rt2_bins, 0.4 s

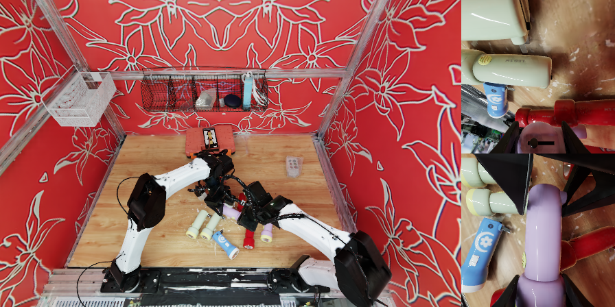R 204 -100 93, 22 44 -87, 90 -45 0, 45. L 245 -25 80, -38 -25 -89, 85 -48 -22, 43. Camera -127 -66 882, 64 1 -77, 0 -100 -1

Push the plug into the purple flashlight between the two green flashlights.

0 129 128 128 129 128 128 178 132 133 134 130 128 130 80
